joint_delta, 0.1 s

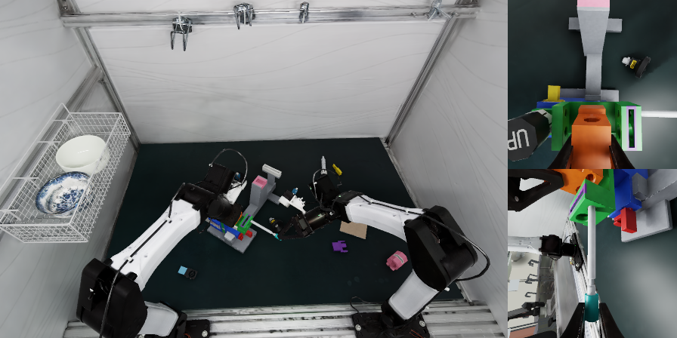R joints 27 96 57 -25 -64 8, 229 -15 130, -26 87 -41, 41 -28 -87, 12. L joints -29 80 67 -50 2 4, 294 137 166, 38 -25 -89, -55 -83 0, 30. Camera -129 82 875, 64 -2 -77, -4 -100 -1

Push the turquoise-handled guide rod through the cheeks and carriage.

R502525536470499469488 L500500500500500500487
